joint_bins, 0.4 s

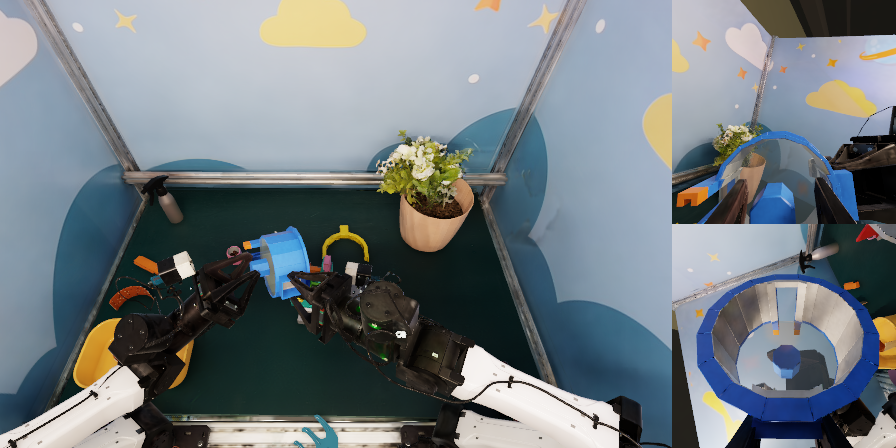R joints 63 55 54 -6 7 109, 183 2 363, 56 82 -13, -32 7 -94, 38. L joints -35 50 22 57 19 -25, 214 87 372, 49 -75 45, -87 -44 22, 48. Camera -117 -63 898, 63 0 -77, 0 -100 0

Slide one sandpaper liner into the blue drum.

128 128 128 129 128 129 0 134 112 119 122 133 126 130
